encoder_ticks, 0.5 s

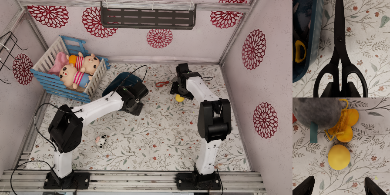R joints 9 115 90 -49 9 28, 444 -259 87, 30 -11 -95, -34 -94 0, 79. L joints -45 115 93 -51 -10 -22, 336 9 98, 31 -8 -95, -38 -92 -5, 20. Camera -107 -39 918, 53 -2 -85, 0 -100 2
2152,3362,3072,1494,2147,2363,79,1537,3359,3103,1464,1933,1803,20

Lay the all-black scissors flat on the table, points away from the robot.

2152,3362,3072,1494,2147,2363,79,1406,3343,3090,1438,1849,1577,0
